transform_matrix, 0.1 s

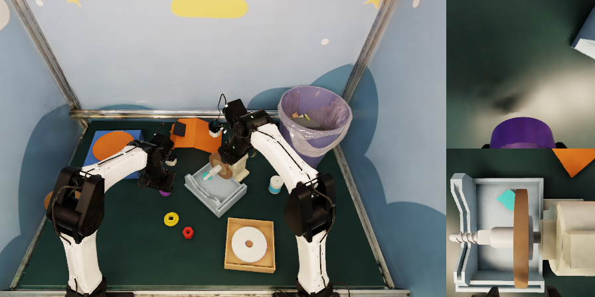R 409 -74 190, 26 27 -93, 71 -70 -1, 31. L 369 155 56, 9 -9 -99, -31 -95 6, 43. Camera -133 -43 882, 64 -2 -76, 0 -100 2
right matrix: 0.652 0.714 0.256 0.409 0.661 -0.700 0.271 -0.074 0.373 -0.007 -0.928 0.190; gripper: 0.031
left matrix: 0.945 -0.315 0.091 0.369 -0.307 -0.947 -0.091 0.155 0.115 0.058 -0.992 0.056; gripper: 0.043

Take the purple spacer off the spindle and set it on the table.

left matrix: 0.963 -0.259 -0.077 0.346 -0.260 -0.966 0.001 0.178 -0.074 0.019 -0.997 0.039; gripper: 0.000
